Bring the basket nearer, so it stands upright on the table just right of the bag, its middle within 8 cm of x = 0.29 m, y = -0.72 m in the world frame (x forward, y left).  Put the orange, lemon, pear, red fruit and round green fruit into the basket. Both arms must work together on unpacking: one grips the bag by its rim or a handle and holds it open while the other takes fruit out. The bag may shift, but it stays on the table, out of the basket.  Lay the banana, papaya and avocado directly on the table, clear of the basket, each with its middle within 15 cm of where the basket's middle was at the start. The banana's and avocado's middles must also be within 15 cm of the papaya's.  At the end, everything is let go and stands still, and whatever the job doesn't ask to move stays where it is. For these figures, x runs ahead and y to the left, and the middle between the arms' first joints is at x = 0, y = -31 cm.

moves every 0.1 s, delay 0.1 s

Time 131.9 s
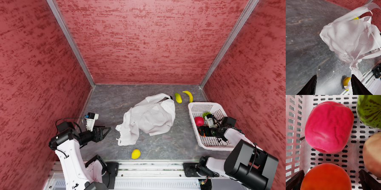C551 R620693323492590543600508502088 L453652309558556559581451467055

hold
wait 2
R501488497
R501476494
R501462492
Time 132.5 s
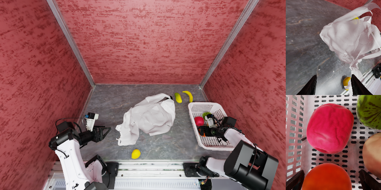C551 R620692323492590544600508502088 L453652309558556559581451467055

R500455491
R496455488499496500500
R491458485498493501500
R486460483497490501500
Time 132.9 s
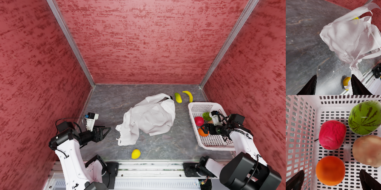C551 R621677322493588547600506503088 L453652309558556559581451467055

R483460482498488500500
R477463482499486500500
R472467481499485500500
R465476481499480500500
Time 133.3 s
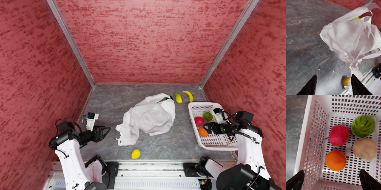C551 R617664319491587548599503513088 L453652309558556559581451467055

R460483481499476500500
R454491482499472501500
R452494483500472501500
R452496484501472500495
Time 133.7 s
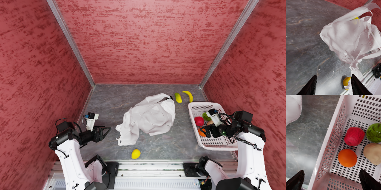C551 R605659314481587546594502534088 L453652309558556559581451467055

R452498484501473500495
R452502482500474500494
R453504482499475501500
R455505482499476501500
